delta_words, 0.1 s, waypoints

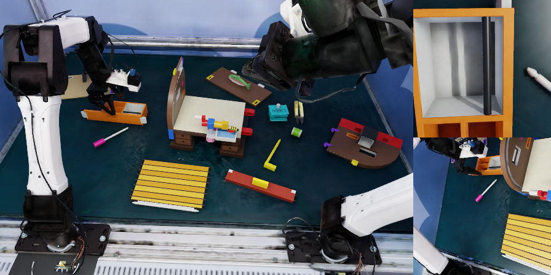R 72 292 417, -59 57 57, 75 65 11, 0. L -277 625 717, 26 96 -8, -16 -3 -99, 78. Camera 686, 0 74 68, 100 0 0

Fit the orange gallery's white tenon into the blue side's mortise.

R right 0 tipright 1 L right 4 down 12 away 3 tipaway 2 ccw 2 close 1
